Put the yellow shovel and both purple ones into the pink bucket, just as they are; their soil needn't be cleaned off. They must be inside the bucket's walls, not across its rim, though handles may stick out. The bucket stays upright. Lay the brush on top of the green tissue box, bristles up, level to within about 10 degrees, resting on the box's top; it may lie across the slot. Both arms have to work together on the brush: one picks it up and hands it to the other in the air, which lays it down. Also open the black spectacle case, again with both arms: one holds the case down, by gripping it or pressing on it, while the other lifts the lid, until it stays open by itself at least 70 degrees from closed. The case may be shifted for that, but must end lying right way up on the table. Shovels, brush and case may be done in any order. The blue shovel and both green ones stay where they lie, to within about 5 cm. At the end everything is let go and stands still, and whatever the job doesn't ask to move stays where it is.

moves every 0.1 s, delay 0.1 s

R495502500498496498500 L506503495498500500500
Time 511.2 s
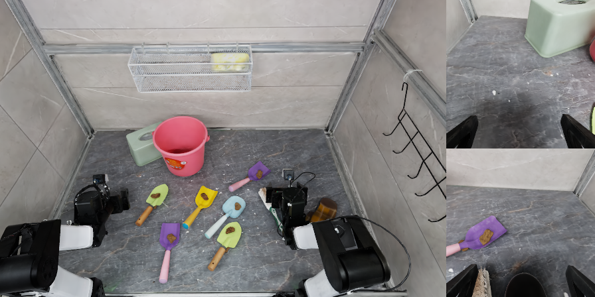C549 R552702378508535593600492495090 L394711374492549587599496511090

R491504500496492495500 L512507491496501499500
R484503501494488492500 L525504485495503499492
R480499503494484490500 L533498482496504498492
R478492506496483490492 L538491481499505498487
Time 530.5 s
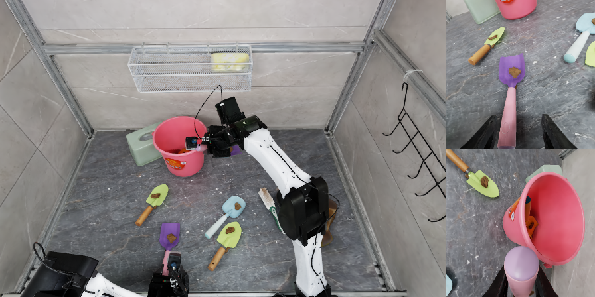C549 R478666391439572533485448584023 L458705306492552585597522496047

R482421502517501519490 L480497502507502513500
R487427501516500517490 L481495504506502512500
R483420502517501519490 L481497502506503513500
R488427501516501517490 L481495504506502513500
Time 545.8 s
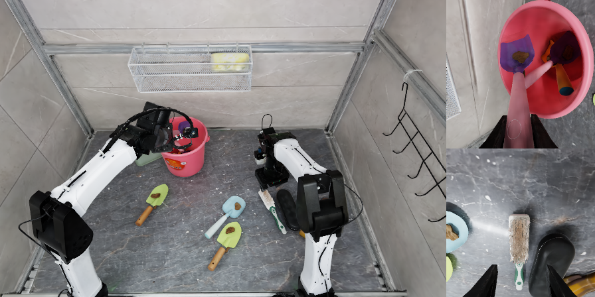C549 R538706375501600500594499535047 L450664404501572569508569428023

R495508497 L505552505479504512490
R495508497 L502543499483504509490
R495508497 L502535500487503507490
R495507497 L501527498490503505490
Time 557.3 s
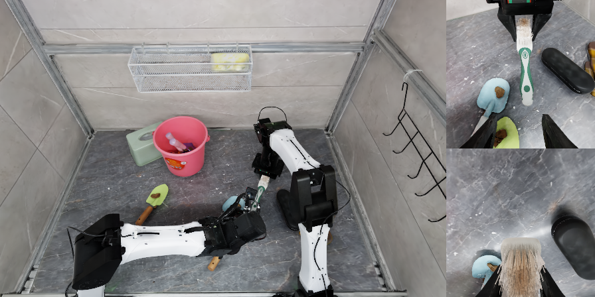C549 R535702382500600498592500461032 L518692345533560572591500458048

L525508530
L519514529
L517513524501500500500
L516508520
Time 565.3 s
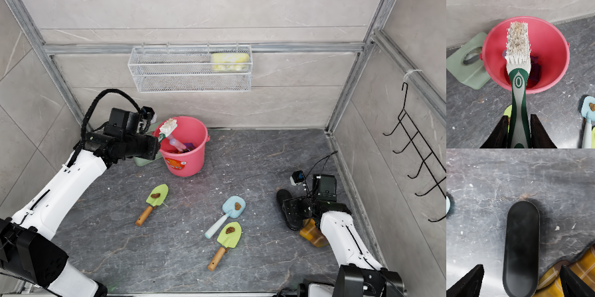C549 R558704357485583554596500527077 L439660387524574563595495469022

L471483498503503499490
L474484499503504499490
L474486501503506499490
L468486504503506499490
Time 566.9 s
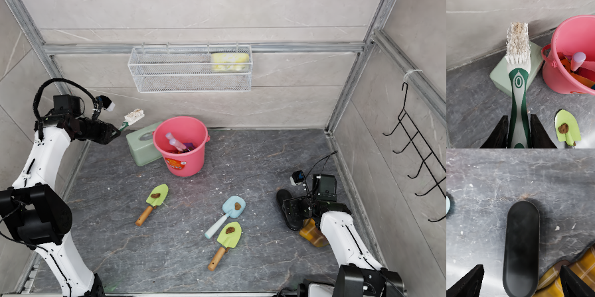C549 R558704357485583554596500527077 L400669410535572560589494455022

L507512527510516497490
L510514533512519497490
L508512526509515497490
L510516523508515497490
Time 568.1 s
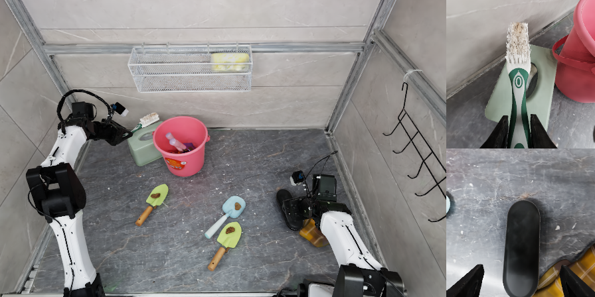C549 R558704357485583554596500527077 L403687428552565556574497433023

L514503505504508496490
L513503504504507497490
L512502504504507497490
L513503504504507497490
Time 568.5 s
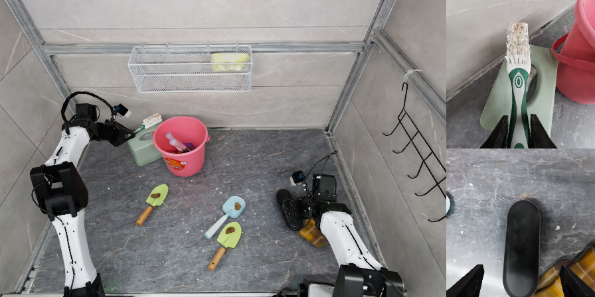C549 R558704357485583554596500527077 L405690429554564555572498431023

L513505504503507496490
L512504502502507496490
L511501502503506497490
L510498500503506497490
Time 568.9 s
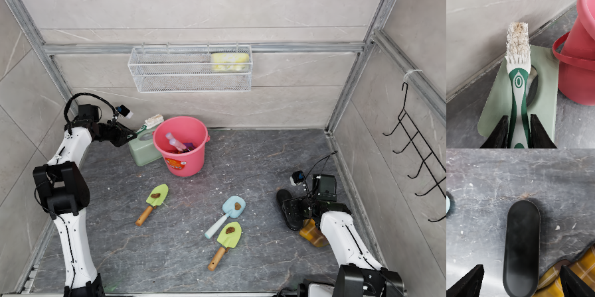C549 R558704357485583554596500527077 L405692431555563554571498430023

L510496499503505497490
L510497499502505497490
L510497499502505497490
L508497499502504497490
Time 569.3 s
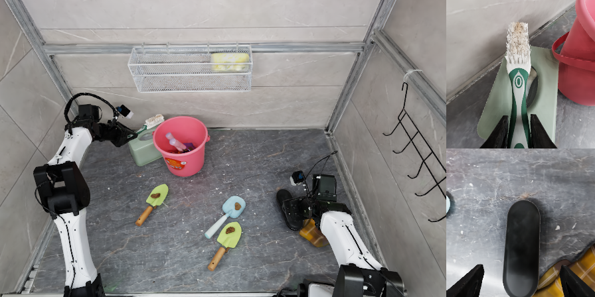C549 R558704357485583554596500527077 L406691430557562554570498428023

L506498499501503498490
L502500500
hold
hold
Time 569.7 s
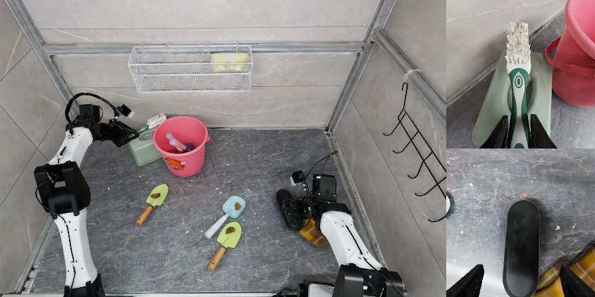C549 R558704357485583554596500527077 L408691430560560553568498426023

hold
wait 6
R500501502501500500500 L499503500
R501503505502501500500 L499505501500500500490
R500507507503502499500 L499509501
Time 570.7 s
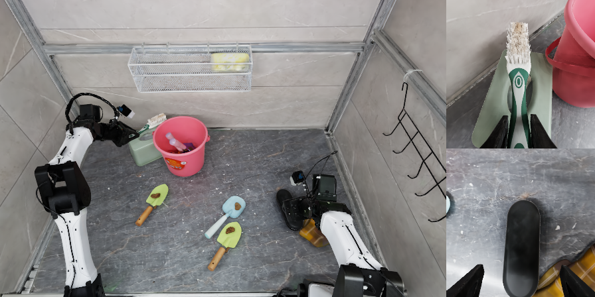C549 R558704357485583553596500527077 L408691431560560553567498426023

R500510510504502499500 L499512501
R500513511503503499500 L500516501
R502516513503504499500 L500521499
R503516512503504499500 L500523498
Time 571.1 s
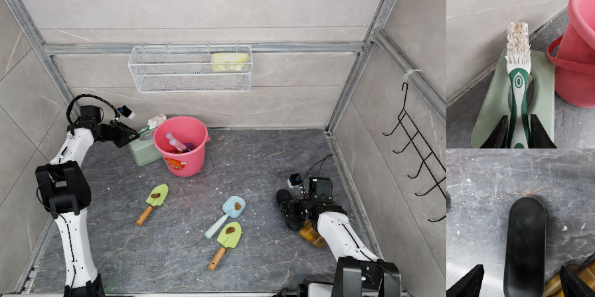C549 R557710357484584552596501527077 L408694431560560553567498426023

R503516510503504499500 L500520498
R504511509503504499500 L500514500
R503507508503503499500 L500510500
R504504508503503499500 L500508500
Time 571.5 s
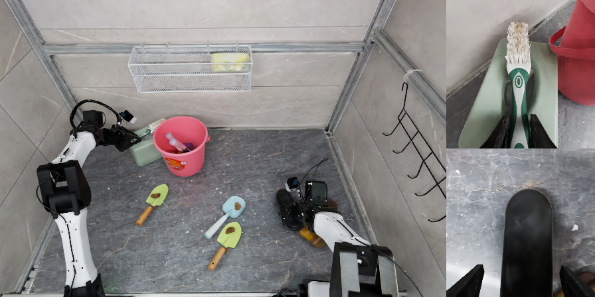C549 R556716358485584551597502526077 L408698431560560553567498426023

R504502506503503499500 L500508498
R504502505503502499500 L500508498
R504500504503502498500 L500509497
R504500505502502498492 L500509496498500500519
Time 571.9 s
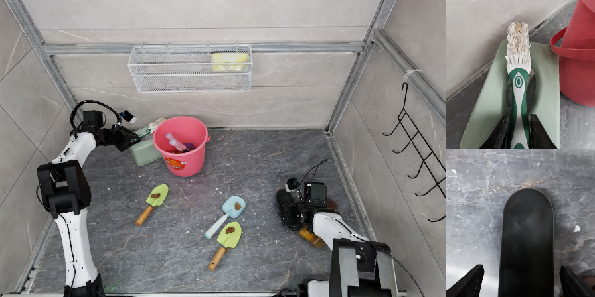C549 R556717358485584552597502525077 L408698431560559554567499426023

R504499505502502498492 L500509495497499500519
R503499504502502499495 L498504492495499500516
R503498504502502499500 L497498491495499501500
R503499504 L494488487494499501500
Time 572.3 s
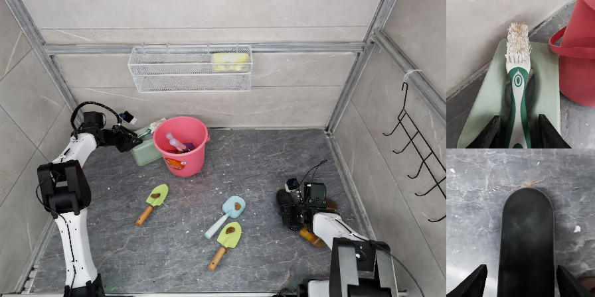C549 R556717359485584553597501525070 L408698431561559553567499425040

R503499503 L493479483493499500500
R502500502 L491474477492499501500
L488470474493498503500
R501501500500500500481 L494467465493498504500
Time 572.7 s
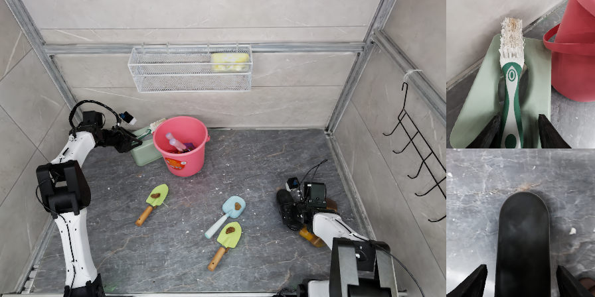C549 R557717360487583554597500524070 L408698426562563548566492425040

R500501500500500500481 L502464458494499505500
R500501500500500500490 L510464452494500506500
R500501500500500500492 L508471463496500505500
R500501500500500500492 L512479465495500505500
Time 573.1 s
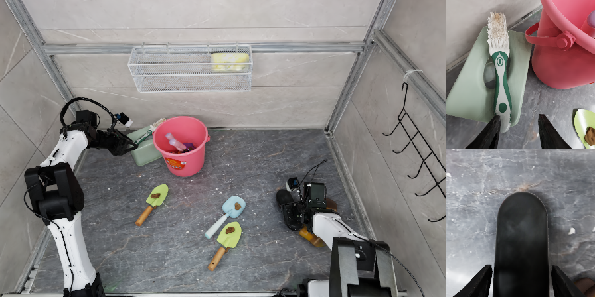C549 R557717360487583554597500524059 L409690415560567544567489426040

R500501500500500500492 L518486463493501505500
L522489456491501505500
L517485466494500504500
R500502499 L517482467495499504500
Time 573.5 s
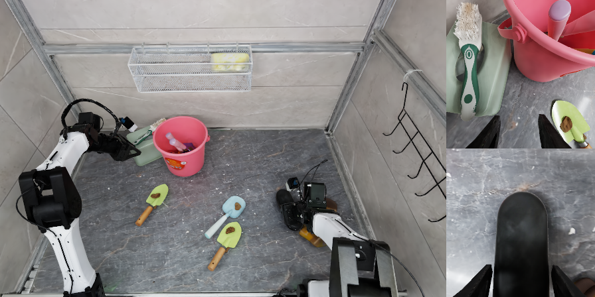C549 R557717360487583554597500524059 L416690405559572537564485425040

R500502498499500500490 L518484466495499503500
R500502498 L523488460492499503500
R500502498 L519488468494499503500
R500501497498500500490 L520489469494499503500
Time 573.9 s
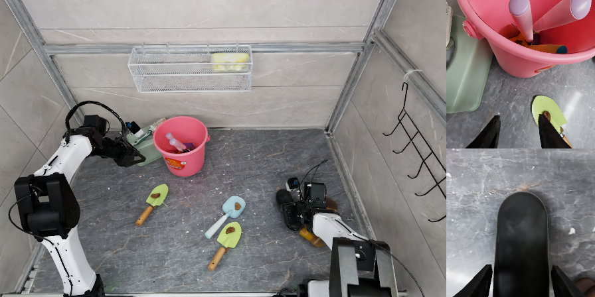C549 R557717360487583554597500524059 L423688396559574531563482424040

R500500496 L520491467493498503500
R499498495497500500490 L524493462491498503500
R499498495497500500490 L519491470494498502500
R500492498498501500490 L520491471494497502500
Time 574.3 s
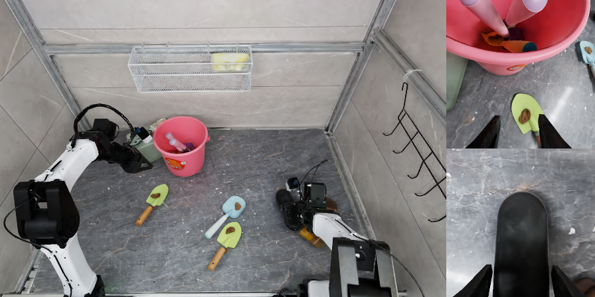C549 R557717360487583554597500524059 L432688387559577525562477425040

R500485501499502500490 L521493470493496502500
R501479503500503500490 L525495466492496502500
R501479504 L519493474494497502500
R496477512503503500490 L520493476495496502500
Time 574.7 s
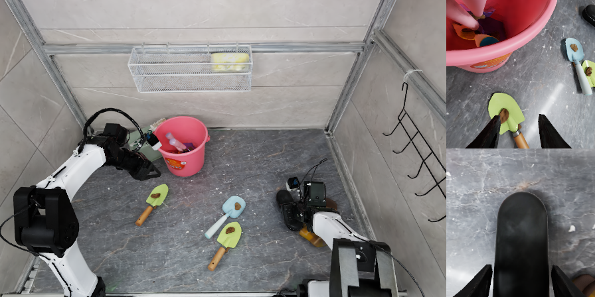C549 R557716359488585552598501522059 L441689378559579518561471426040

R491475520505503500490 L522494476494495502500
R488472526507503500490 L527496471492494502500
R492475524507503500490 L521493478495495502500
R490481525505504500490 L521493481496494501500
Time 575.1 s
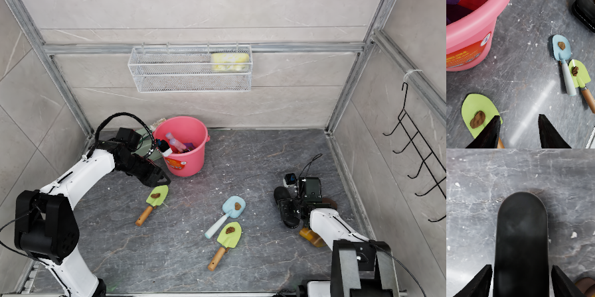C549 R553713362488584553598500521059 L450690371558580512561466429040

R485484528504504500490 L523495482495492500500
R480485533505504500490 L529496480494491500500
R485484528506503500490 L524494484496493500500
R486484527506503501490 L525493488496491499500
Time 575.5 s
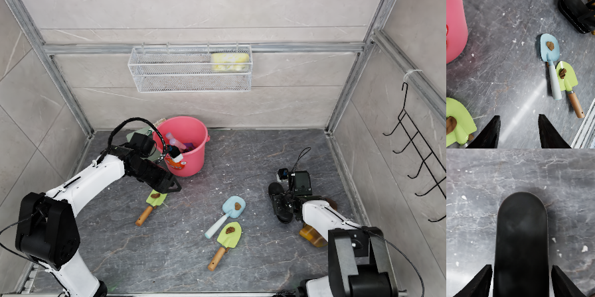C549 R547714367489585552598500520059 L460691365558581507563460434040

R485484528506503501490 L527494491496489498500
R480484533505503501490 L532496491494488498500
R484484528506502501490 L526495492496490499500
R487484525506502501490 L527496497496489498500
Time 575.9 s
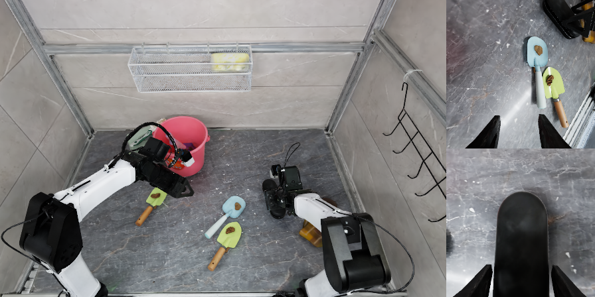C549 R542715372490585551598501519059 L471691361560580506566455440040

R490485523505502500490 L530500501494487497500
R487486525505502500490 L536504502493486496500
R489486522505501500490 L529505503494488498500
R492486518505501500490 L531505507494487497500
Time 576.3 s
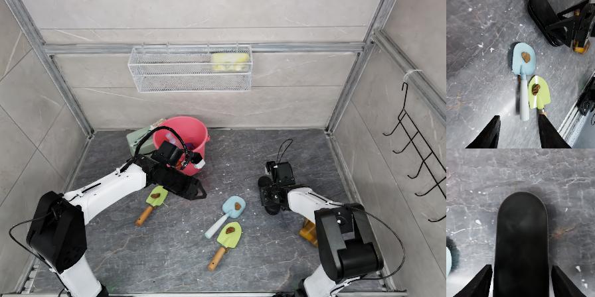C549 R539715375491586551598500518059 L481693358562578504569448449040

R494486516505501501490 L533503513494485495500
R493486517505501501490 L539502516493484494500
R494486516505501501490 L543503520493483492460
R495486516506500501490 L544502523493482491460
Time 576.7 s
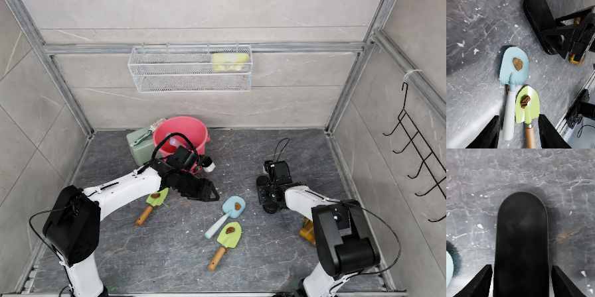C549 R538716376491586551598500517059 L492698360565576504571441463017

R496486515506500501490 L538501524494482492484
R496487515506500501490 L536501528494481491500
R496489514506500501490 L536502531494481490500
R496490514506500501490 L532500530495483491500
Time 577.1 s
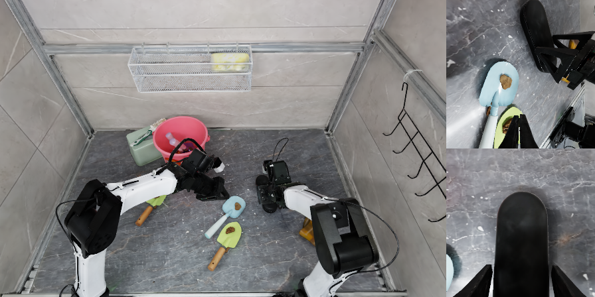C549 R538716377491585551599500517059 L503703365569572506571433479000

R497492512505500501490 L530504534495482490500
R497495511505500500490 L529505536494482489500
R498496509504500500490 L525503533496483490500
R498498508504500500490 L522507534496484491500
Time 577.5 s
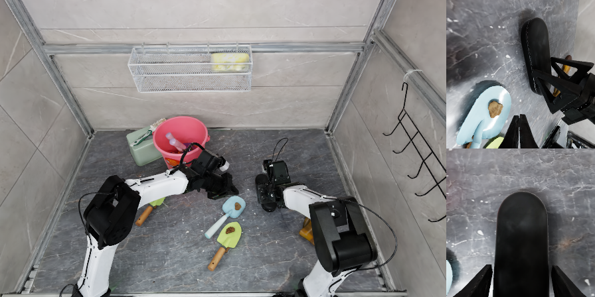C549 R537717378491584553598500517059 L511709372573567511568426496000

R499499506 L519507533496485492500
R499500505 L518506533497487492500
R499500504 L515506529498489494500
R499500503 L513504523500492496500
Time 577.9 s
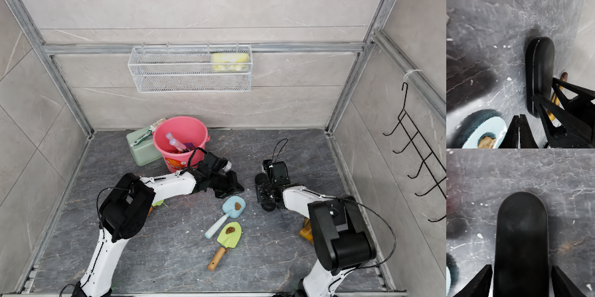C549 R537717379491583554599500517059 L516715379576564514563423508000

R499500503 L512501520501494497500
R499501503 L510499518502495498500
R499501503500500500490 L508499516502495499500
R499501503 L506498513502495499500
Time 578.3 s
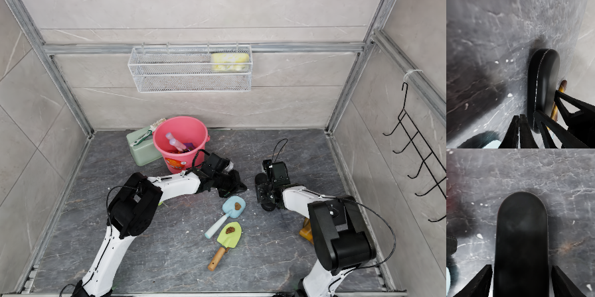C549 R537717379491583554599500517059 L519718382577563515562422511000

R499501503 L505499512502496500500
R499501503 L506499512502496500500
R499501503 L507500512502497500500
R499501503 L507502511502497500500
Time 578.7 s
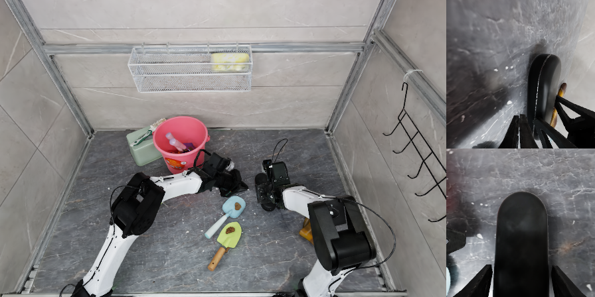C549 R537717379491583554599500517059 L520719383577562516561422511000

R499501503 L505502509502497501500
R499501503 L503500507502497501500
R499501503 L503497507502497500500
R499501503 L503495507502497500500
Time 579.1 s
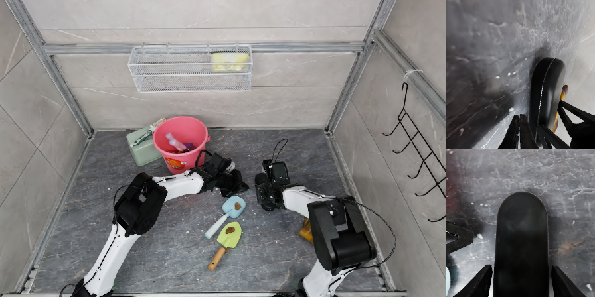C549 R537717379491583554599500517059 L521720384577562516561422512000

R499501503 L503495507502497500500
R499501503 L502495507502497500500
R499501503 L502496506502497500500
R499501503 L501498504
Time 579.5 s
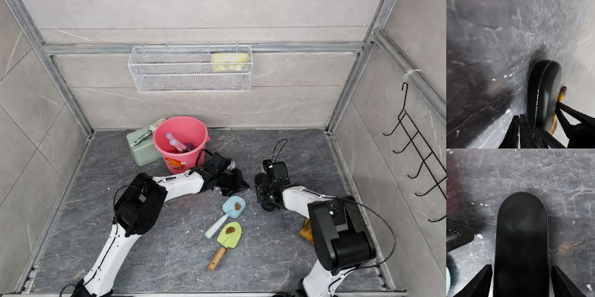C549 R537717379491583554599499517059 L521719385576562518561422512000

R499501503 L501499502
R499501503 L501499502
R499501503
R499501503
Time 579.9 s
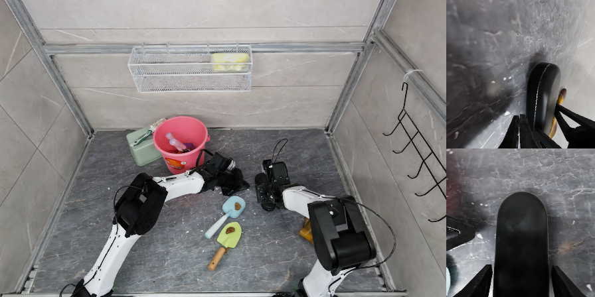C549 R537717379491583554599499517059 L522719386576562519561422512000

R499501502
R499501502
R499501503
R500500501 L502499500
R500499500 L504498500
L509497499
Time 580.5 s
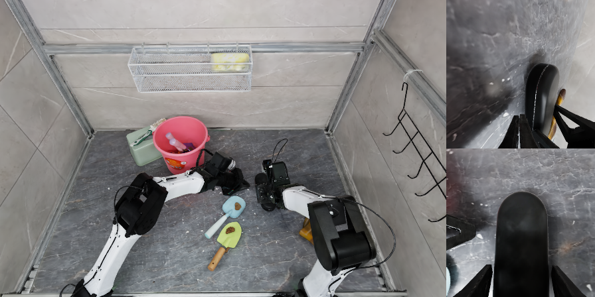C549 R537717379491583554599499517059 L522719386576562520561421512000

L512498497
L514502496
L514505495
L510508496497500503500
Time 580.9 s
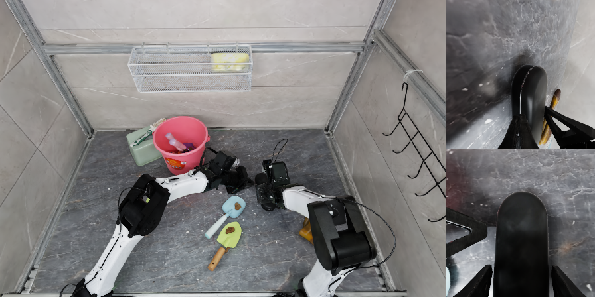C549 R537717379491583554599499517059 L528717387578560520559420510000

L506509497497499503500
L502509498497499503500
L502510496498500503500
R499499500 L501511495498500503500
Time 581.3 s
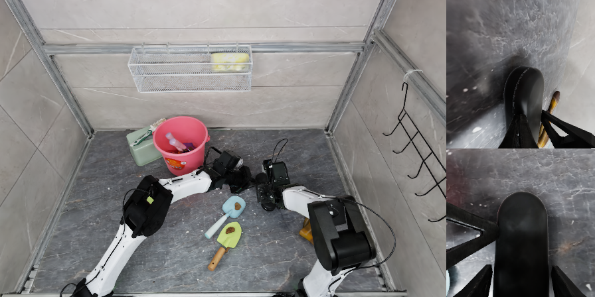C549 R537717379492583555599499516059 L530717387577560521559420510000

R498499500500499501490 L500511494498500503500
R497499500499498504490 L500511494498500503500
R495500499498498506490 L500511494498500503500
R494496499498497511490 L500511494497501503500
R492493498497496517490 L500511493497501502500
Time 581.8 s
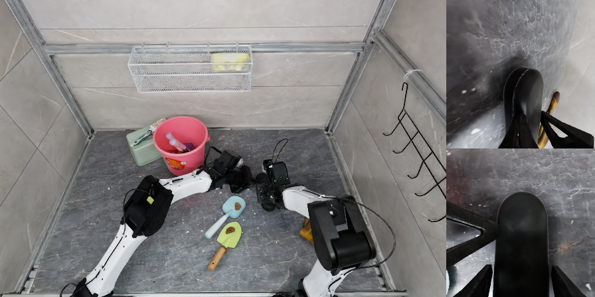C549 R538717379491583554599500516059 L530717387577560521559420510000

R492490498496496522490 L500511493497501502500
R491488498496496526490 L499512494498500502500
R491487498496497528490 L498514493497500503500
R491486498496497529490 L496516493497500504500
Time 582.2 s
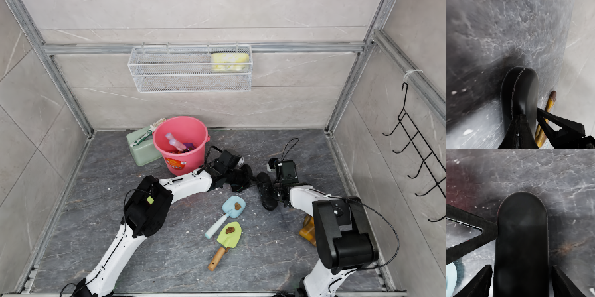C549 R539716379476582552597518516059 L531715388579558521557418509000

R491486499496497529490 L494519493496500505500
R491486499496498528490 L492521493495500506500
R491486499496498525490 L490523493494499507500
R492487500497499522490 L491521493495499506500
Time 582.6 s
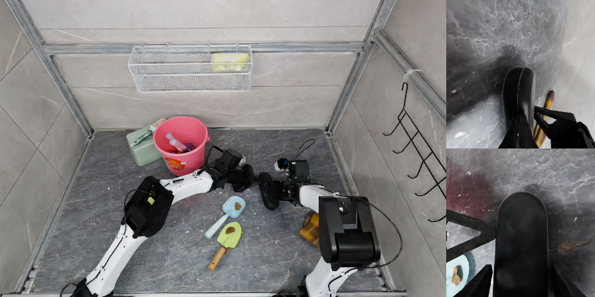C549 R541715379460577550591539513059 L531718387577560520560420510000

R493489501498498517490 L494508497498500502500
R494491501498499513490 L499491503
R494491501499498509490 L497487504503501497500
R494492501499499507490 L494488504502501497500
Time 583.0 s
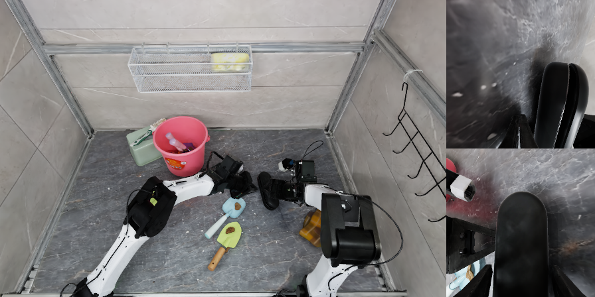C549 R541715379452573548587548513059 L530724384574564518563424514000

R495492501500499506490 L489486503502500498500
R496492501500499505490 L486484501
R496492501500499505490 L485483500
R497493502500499504490 L487482503
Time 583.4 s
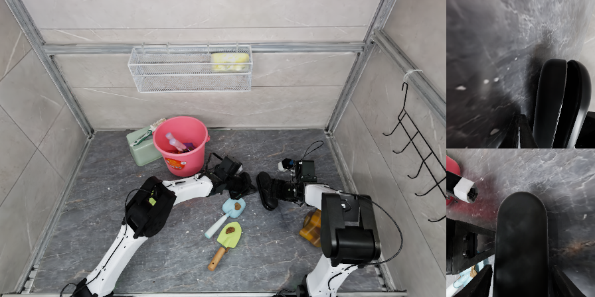C549 R540714379450572548585551513059 L528724383575564517563423513000

R498495502 L489479505
R499496502 L491476506
R501498502 L491473507502499498500
R502499501 L492473507503499498500
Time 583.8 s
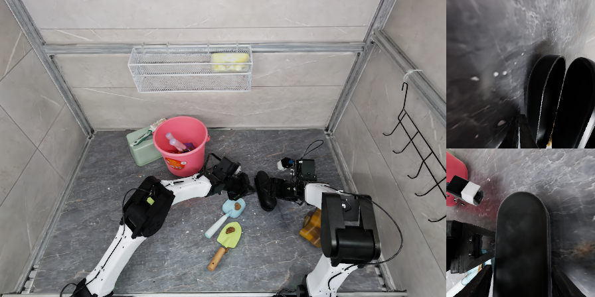C549 R538713379447571547583553514059 L527724382574565516563424513000

R502499501 L493472508503499497500
R501499501 L494470508504500497500
R501499501 L495470509504500497500
L495470509504499496500
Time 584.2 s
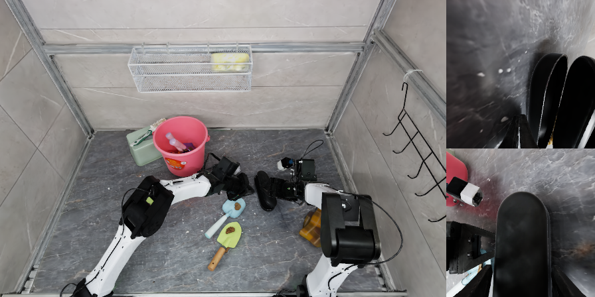C549 R538713379447571547583553514059 L526724382574565516564424514000

R501499501 L496470509504499496500
R501499501 L496470510504499496500
R501499501 L497470510504499496500
L497470510504499496500
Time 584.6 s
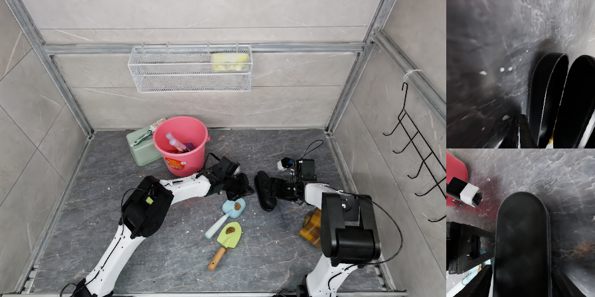C549 R538713379447571547583553514059 L526724382573566516564425514000

L498470510505499496500
L501473508505500495500
L503481504504501496500
L504492501502501498500
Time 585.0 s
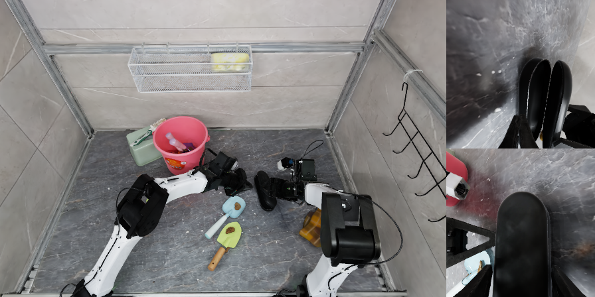C549 R538713379447571547583553514059 L524716384575563519562423513000

L503501500
L503503499
L503503499
L503503499
L502503500
L502503500
L501503500
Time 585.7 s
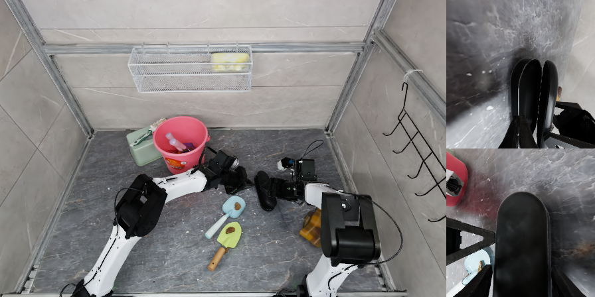C549 R538713379447571547584553514059 L525715384576562519561422512000

L501504500
L501504501
L501504501
L503502502
L506500503
L510501504500499500500
L512504503
L512512501
